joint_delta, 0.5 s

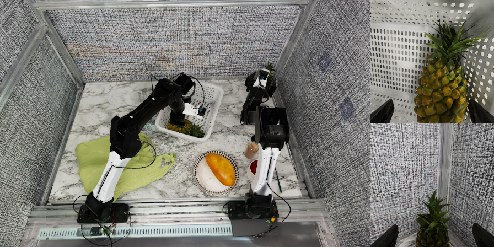R joints -5 125 67 65 25 -3, 566 -424 206, 86 -50 12, -51 -86 1, 93. L joints -38 140 139 -76 7 66, 396 -33 127, 11 -23 -97, -96 24 -16, 92. Camera -183 -37 961, 55 0 -84, -2 -100 -1

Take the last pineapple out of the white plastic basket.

R499503498502496500501 L499502497501499500501
